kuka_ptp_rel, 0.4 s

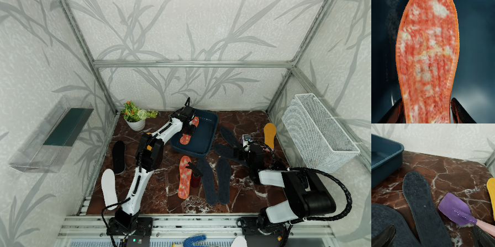R joints 8 87 22 40 9 -6, 383 -280 95, 91 -4 -42, 3 -99 16, 94. L joints -28 140 122 -46 -3 -8, 513 34 58, 39 -17 -90, -35 -94 3, 55. Camera -115 52 889, 64 0 -77, 0 -100 0

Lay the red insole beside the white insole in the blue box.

L: PTP_REL {A1 0.02, A2 0.27, A3 -2.22, A4 2.78, A5 0.02, A6 0.01}
L: GRIP(49.6)
